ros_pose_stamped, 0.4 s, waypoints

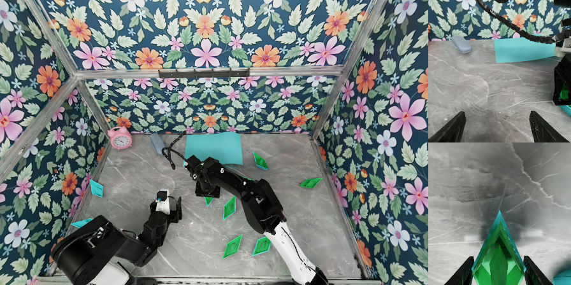R 358 34 29, 9 0 -100, -8 -100 0, 53. L 308 187 90, 95 -9 -29, -9 -100 1, 74. Camera -85 -24 910, 65 4 -76, 2 -100 -3
right_pose: {position: {x: 0.3579, y: 0.0342, z: 0.0289}, orientation: {x: 0.998, y: -0.039, z: 0.046, w: 0.000}}
right_gripper: {position: 0.0531}
left_pose: {position: {x: 0.3081, y: 0.1872, z: 0.0896}, orientation: {x: 0.801, y: -0.035, z: 0.597, w: 0.029}}
left_gripper: {position: 0.0736}

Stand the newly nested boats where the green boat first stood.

right_pose: {position: {x: 0.3510, y: -0.0013, z: 0.1104}, orientation: {x: 0.998, y: -0.039, z: 0.046, w: 0.001}}
right_gripper: {position: 0.0522}
left_pose: {position: {x: 0.3296, y: 0.3201, z: 0.0862}, orientation: {x: 0.797, y: 0.148, z: 0.576, w: -0.109}}
left_gripper: {position: 0.0738}
